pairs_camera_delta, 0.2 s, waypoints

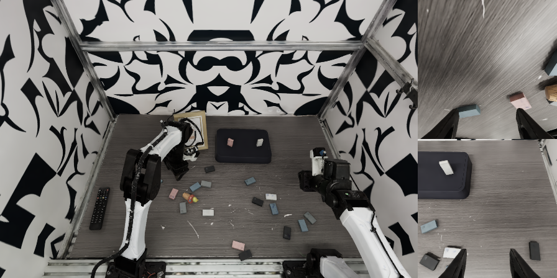R 363 133 825, 0 -12 99, 100 1 0, 46. L -150 145 963, -17 74 65, 60 60 -52, 65. Camera 900, 1 -62 -79

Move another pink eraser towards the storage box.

R: rotation rx=-0.4 ry=+0.0 rz=-0.4 grip=+1 | L: position x=+5 y=-9 z=-41 rotation rx=+3.2 ry=+20.8 rz=+8.0 grip=+1
